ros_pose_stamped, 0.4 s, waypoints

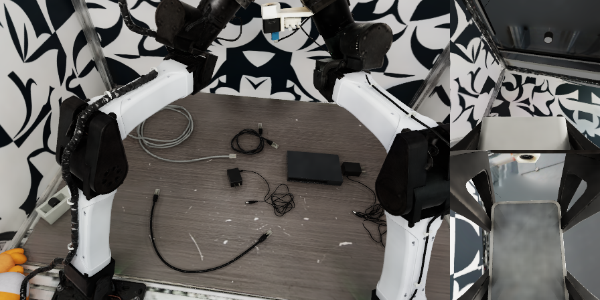R 425 -51 580, 16 58 80, -96 -10 26, 69. L 421 9 582, 27 -61 75, -96 -11 25, 69. Camera -130 4 723, 64 8 -77, 13 -99 0
right_pose: {position: {x: 0.4254, y: -0.0511, z: 0.5796}, orientation: {x: -0.131, y: 0.286, z: 0.729, w: 0.608}}
right_gripper: {position: 0.0690}
left_pose: {position: {x: 0.4212, y: 0.0086, z: 0.5823}, orientation: {x: 0.330, y: -0.133, z: 0.668, w: 0.654}}
left_gripper: {position: 0.0691}

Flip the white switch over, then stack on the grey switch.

right_pose: {position: {x: 0.4113, y: -0.0516, z: 0.6005}, orientation: {x: -0.228, y: 0.222, z: 0.706, w: 0.633}}
right_gripper: {position: 0.0553}
left_pose: {position: {x: 0.4061, y: 0.0056, z: 0.5989}, orientation: {x: 0.241, y: -0.206, z: 0.700, w: 0.640}}
left_gripper: {position: 0.0560}
